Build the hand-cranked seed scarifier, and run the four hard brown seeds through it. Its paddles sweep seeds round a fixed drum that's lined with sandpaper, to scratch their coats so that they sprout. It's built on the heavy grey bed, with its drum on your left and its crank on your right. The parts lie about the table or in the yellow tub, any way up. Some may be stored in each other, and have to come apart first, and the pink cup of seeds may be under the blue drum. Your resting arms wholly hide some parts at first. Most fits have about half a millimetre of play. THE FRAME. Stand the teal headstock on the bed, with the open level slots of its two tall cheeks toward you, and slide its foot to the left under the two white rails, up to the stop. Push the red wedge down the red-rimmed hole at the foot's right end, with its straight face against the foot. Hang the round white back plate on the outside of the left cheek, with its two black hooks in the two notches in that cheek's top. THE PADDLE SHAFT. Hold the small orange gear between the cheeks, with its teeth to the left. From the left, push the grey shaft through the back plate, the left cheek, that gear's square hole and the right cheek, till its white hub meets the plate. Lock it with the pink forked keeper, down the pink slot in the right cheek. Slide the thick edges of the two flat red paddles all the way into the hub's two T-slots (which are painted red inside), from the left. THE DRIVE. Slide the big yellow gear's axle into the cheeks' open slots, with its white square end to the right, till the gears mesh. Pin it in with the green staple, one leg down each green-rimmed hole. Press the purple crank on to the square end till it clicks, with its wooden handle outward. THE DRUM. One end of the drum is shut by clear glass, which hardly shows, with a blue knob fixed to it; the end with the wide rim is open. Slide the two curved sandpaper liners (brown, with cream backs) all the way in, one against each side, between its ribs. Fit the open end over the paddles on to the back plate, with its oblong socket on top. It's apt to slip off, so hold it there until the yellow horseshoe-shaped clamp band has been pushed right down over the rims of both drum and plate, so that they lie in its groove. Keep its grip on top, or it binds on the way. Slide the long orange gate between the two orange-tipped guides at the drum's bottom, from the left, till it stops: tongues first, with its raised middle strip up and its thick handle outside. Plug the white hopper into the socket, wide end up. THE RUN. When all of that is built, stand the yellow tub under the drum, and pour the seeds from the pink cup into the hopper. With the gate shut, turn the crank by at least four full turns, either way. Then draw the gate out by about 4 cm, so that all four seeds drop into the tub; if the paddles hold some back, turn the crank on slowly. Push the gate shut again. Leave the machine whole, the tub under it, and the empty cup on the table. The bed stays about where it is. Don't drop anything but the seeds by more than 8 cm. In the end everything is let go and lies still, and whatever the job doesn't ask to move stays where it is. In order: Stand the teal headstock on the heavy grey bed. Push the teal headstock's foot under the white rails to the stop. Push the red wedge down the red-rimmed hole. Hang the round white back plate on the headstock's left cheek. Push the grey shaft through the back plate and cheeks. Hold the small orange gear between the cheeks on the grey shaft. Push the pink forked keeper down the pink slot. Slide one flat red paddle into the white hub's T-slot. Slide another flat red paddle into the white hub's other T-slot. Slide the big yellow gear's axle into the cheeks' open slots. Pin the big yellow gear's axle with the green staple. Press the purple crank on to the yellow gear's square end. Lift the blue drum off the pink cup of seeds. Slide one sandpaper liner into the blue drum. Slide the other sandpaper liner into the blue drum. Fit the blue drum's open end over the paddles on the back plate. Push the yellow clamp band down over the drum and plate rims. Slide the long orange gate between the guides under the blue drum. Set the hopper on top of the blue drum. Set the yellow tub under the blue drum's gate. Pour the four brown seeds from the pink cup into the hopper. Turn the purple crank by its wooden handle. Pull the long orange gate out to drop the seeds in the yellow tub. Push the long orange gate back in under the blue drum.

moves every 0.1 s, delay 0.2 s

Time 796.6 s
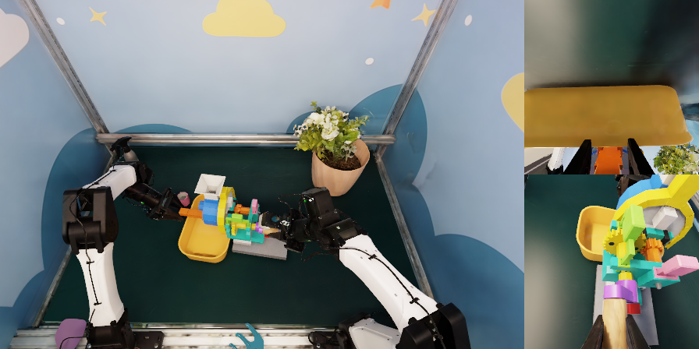C551 R508681343426561528515474595020 L436708373575564486519500598034

L507486500500498493500
L505489501501499496500
L503492502502499497500
L501495502
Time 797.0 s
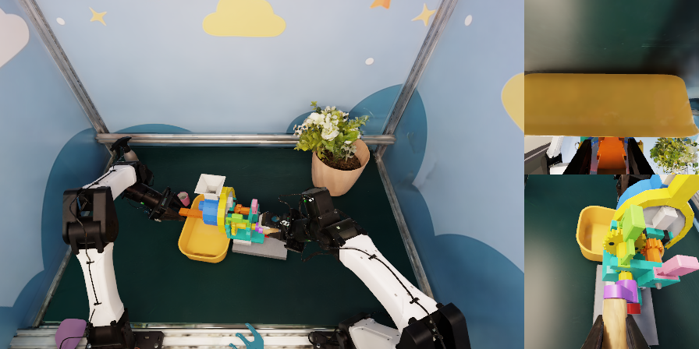C551 R508681343426561528515474595020 L438706372580559485517502599034

L500496501
L499497501
L499498501
hold
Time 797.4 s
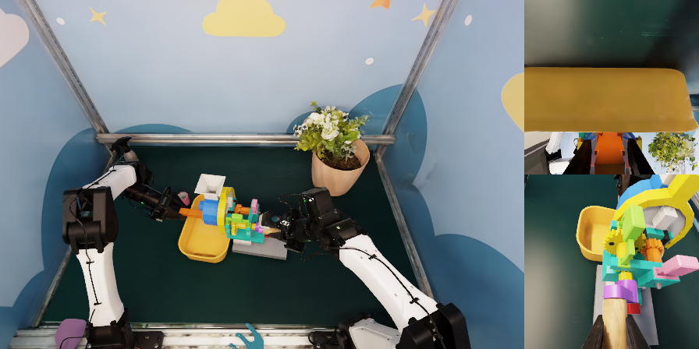C551 R508681343426561528515474595020 L438705372581557486516502599034

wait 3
L489495502500498501500
L479488504500496501500
L474485504503497501500
L475485504505499501500
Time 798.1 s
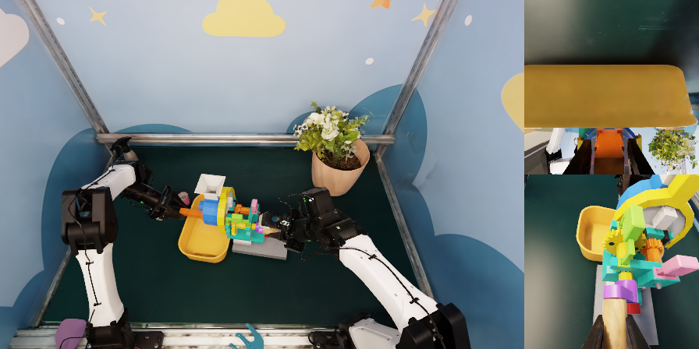C551 R508681343426561528515474595020 L438704373581557487516501599034

L481488501506502501500
L490493499510507501494
L493497498514510501494
L494499497518512502493
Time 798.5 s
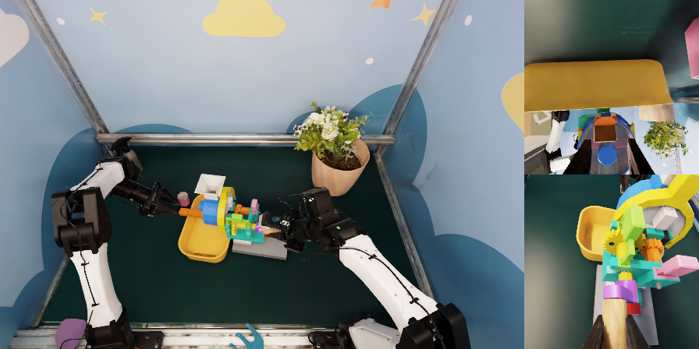C551 R508681343426561528515474595020 L432700374582557492513496599034

L494500498521513502500
L494501497522514502494
L493504499523514502500
L493506500524514502500
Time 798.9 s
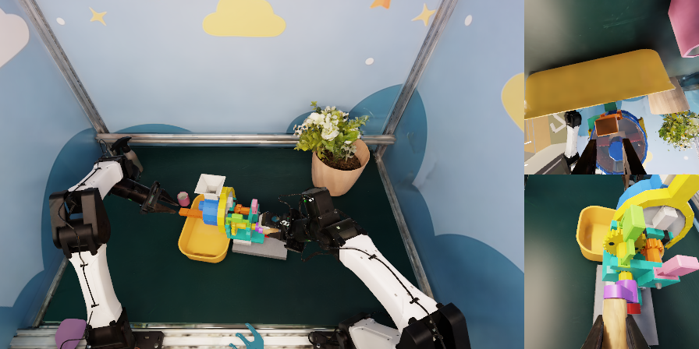C551 R508681343426561528515474595020 L431698374581558492524478595024

L493506500524514502500
L493505501525514502500
L492504502525514502500
L493505502526514502500
